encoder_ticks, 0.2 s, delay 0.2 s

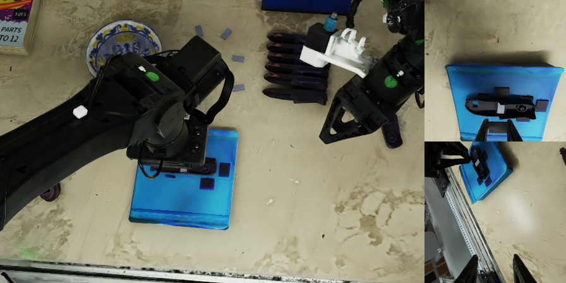R joints 15 104 83 -81 -38 -35, 255 -129 138, -34 56 -76, 59 -50 -63, 39. L joints -42 100 71 -58 1 -36, 237 87 69, 0 -5 -100, -10 -99 5, 18. Camera 3 2 860, 31 4 -95, 1 -100 -4
2223,3234,2990,1124,1614,1644,39,1575,3184,2853,1388,2064,1637,18

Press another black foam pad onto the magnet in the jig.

2223,3234,2990,1124,1614,1644,38,1572,3184,2853,1392,2072,1641,0
